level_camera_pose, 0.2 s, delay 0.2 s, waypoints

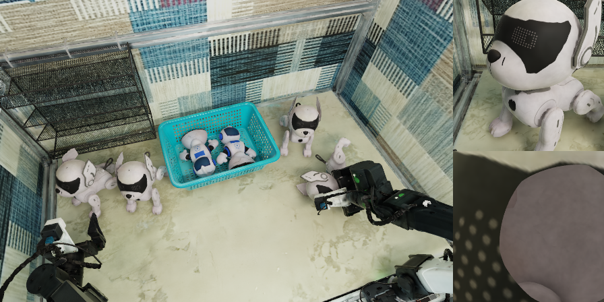R 353 769 402, -11 76 64, -31 -64 70, 91. L -390 705 260, -25 10 96, 97 -2 25, 91. Camera 823, 0 82 57, 100 -1 0
R588692350489576564469436570091 L402676315475510596597498525091

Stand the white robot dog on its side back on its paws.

R587692352487574566470434569092 L403676315476511596597498525092
